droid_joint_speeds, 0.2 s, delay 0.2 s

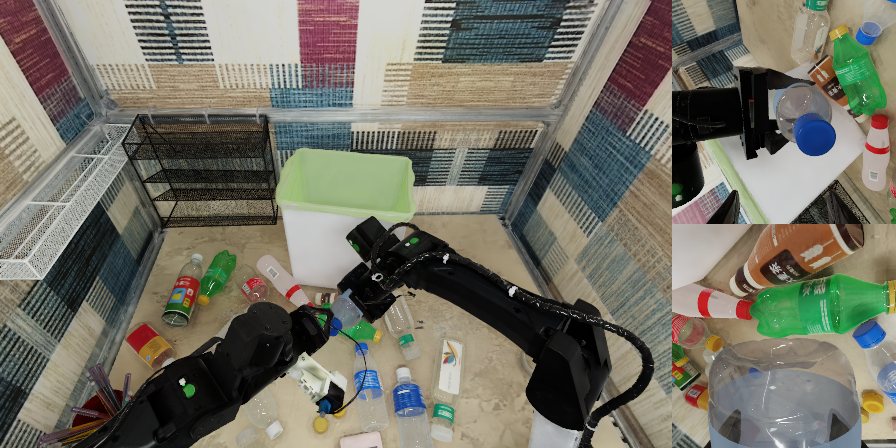R joints 40 107 98 -57 -10 85, 328 -2 164, 18 37 -91, -66 -64 -39, 54. L joints -51 55 52 -26 -11 108, 232 70 262, 67 -55 -50, -10 60 -80, 53. Camera -64 62 804, 70 -5 -71, -5 -100 1

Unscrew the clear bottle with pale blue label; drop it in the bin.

[-0.04, -0.03, -0.01, -0.02, -0.03, 0.12, 0.85, 0.01, 0.01, 0.00, 0.02, 0.00, 0.02, 0.42]
